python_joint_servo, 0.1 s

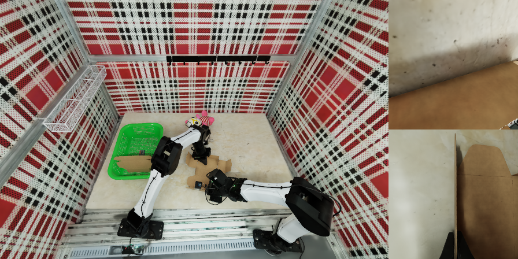R joints 57 94 42 -8 -4 -29, 188 6 20, 22 46 -86, 98 -11 19, 1. L joints -29 138 112 -67 26 -20, 359 20 16, -25 -35 -90, -10 -92 38, 0. Camera -119 70 855, 66 3 -75, 7 -100 2
right.servo_j([0.997, 1.640, 0.740, -0.145, -0.065, -0.504])
right.gripper.move(0.001)
left.servo_j([-0.514, 2.405, 1.960, -1.173, 0.450, -0.356])
left.gripper.move(0.000)

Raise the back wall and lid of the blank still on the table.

right.servo_j([0.985, 1.622, 0.754, -0.169, -0.096, -0.513])
right.gripper.move(0.000)
left.servo_j([-0.517, 2.414, 1.949, -1.159, 0.430, -0.358])
